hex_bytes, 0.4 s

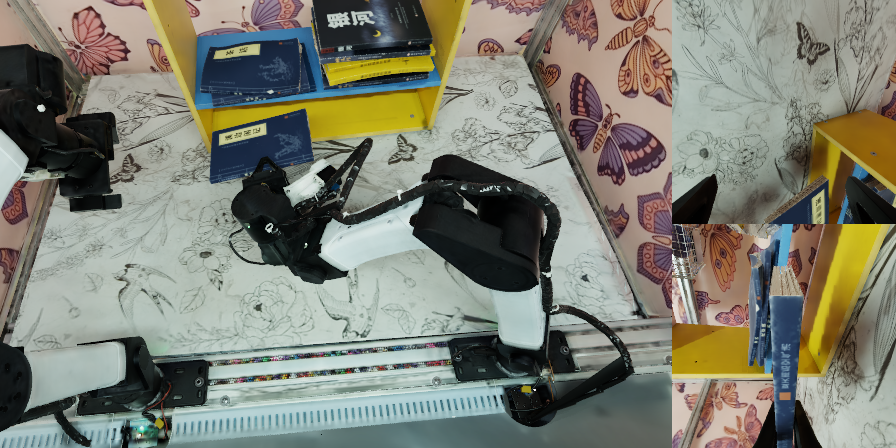R -121 564 432, -21 16 96, 18 98 -12, 10. L -351 520 387, -4 90 43, -11 -43 90, 94. Camera 710, 0 87 49, 100 0 0

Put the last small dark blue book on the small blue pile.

82B7288068227FC813FFF7F9807808800800800000
